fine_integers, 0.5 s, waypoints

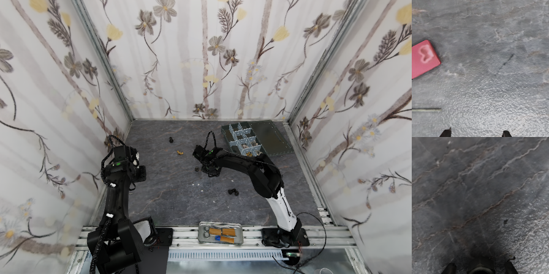R 329 17 17, 27 -8 -96, -33 -94 -2, 35. L 237 376 137, 37 5 -93, 17 -98 1, 40. Camera -130 69 884, 63 -1 -77, 0 -100 2
32890,1746,1721,30371,-5196,4454,3483,23679,37614,13664,-30512,-2684,-5913,3995

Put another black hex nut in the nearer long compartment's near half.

32766,1683,1573,30351,-5235,4288,0,23690,37620,13669,-30511,-2690,-5916,4008
